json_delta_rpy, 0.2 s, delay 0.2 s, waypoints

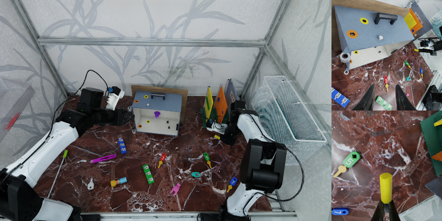R 343 -350 109, 19 4 -98, 86 -49 15, 5. L 350 93 280, 47 -68 -57, -49 -73 47, 31. Camera -151 -43 902, 65 -2 -76, -1 -100 2

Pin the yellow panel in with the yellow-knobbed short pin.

{"right": {"position": {"x": 20.6, "y": 59.8, "z": 50.0}, "rotation": {"roll": 9.3, "pitch": -10.3, "yaw": -10.5}, "grip": 0.00}, "left": {"position": {"x": 19.2, "y": -80.2, "z": 30.0}, "rotation": {"roll": -10.9, "pitch": -4.3, "yaw": -6.5}}}
